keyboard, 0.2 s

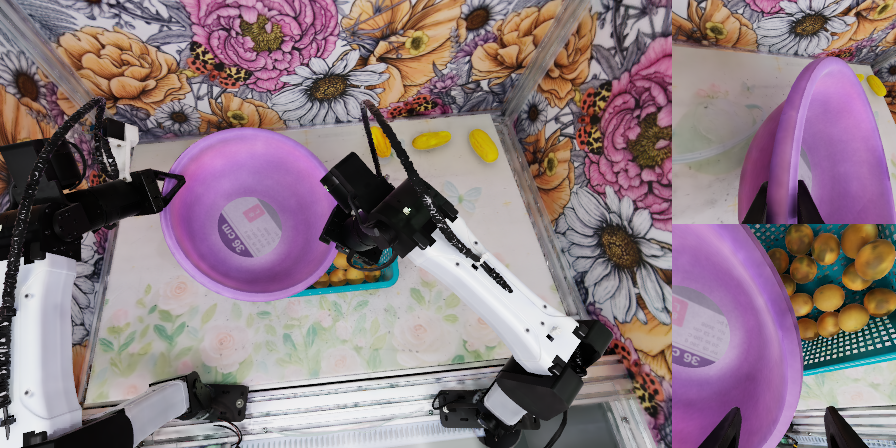R -1 578 231, -34 92 19, 85 39 -36, 55. L -289 503 317, 41 61 68, 89 -43 -15, 16. Camera 822, -1 91 42, 100 1 0

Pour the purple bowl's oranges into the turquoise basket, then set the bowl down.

R> d8 r18 s4 L> d1 s1 x16
